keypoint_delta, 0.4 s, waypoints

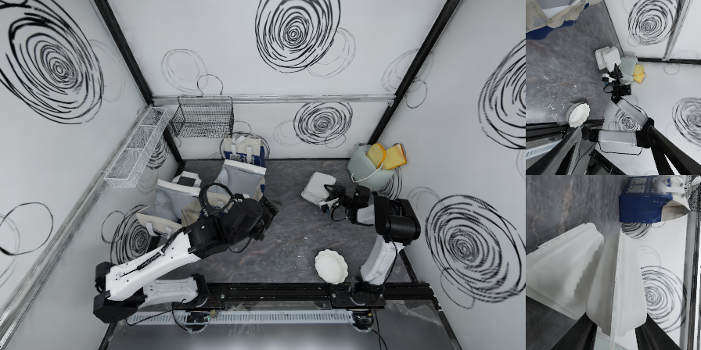R 326 808 580, -57 27 78, -23 -96 16, 41. L 34 564 307, 63 52 58, 38 -85 35, 83. Camera 900, 0 77 64, 100 0 0

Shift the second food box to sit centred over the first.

R499510500500494501504509500 L499501499503494503500502500
